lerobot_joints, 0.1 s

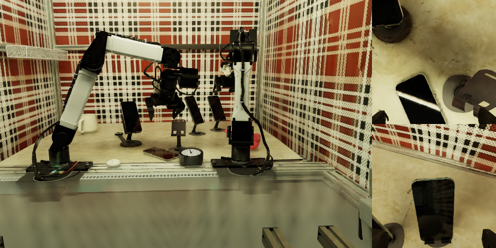R joints -12 99 80 -21 -29 -19, 489 -322 211, 75 33 -57, 38 -92 -4, 89. L joints -77 115 103 -83 -29 -100, 164 -34 144, 46 19 -87, 38 -93 0, 89. Camera -896 -86 338, 98 -4 -21, -4 -100 -1
{"right_j1.pos": -11.8, "right_j2.pos": 98.8, "right_j3.pos": 80.1, "right_j4.pos": -20.9, "right_j5.pos": -28.8, "right_j6.pos": -19.0, "right_grip.pos": 99, "left_j1.pos": -77.4, "left_j2.pos": 114.7, "left_j3.pos": 103.3, "left_j4.pos": -83.0, "left_j5.pos": -29.4, "left_j6.pos": -100.3, "left_grip.pos": 99}

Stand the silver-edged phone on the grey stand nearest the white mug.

{"right_j1.pos": -11.8, "right_j2.pos": 98.8, "right_j3.pos": 80.1, "right_j4.pos": -20.9, "right_j5.pos": -28.8, "right_j6.pos": -19.0, "right_grip.pos": 99, "left_j1.pos": -72.7, "left_j2.pos": 110.2, "left_j3.pos": 97.3, "left_j4.pos": -79.1, "left_j5.pos": -16.4, "left_j6.pos": -103.9, "left_grip.pos": 100}
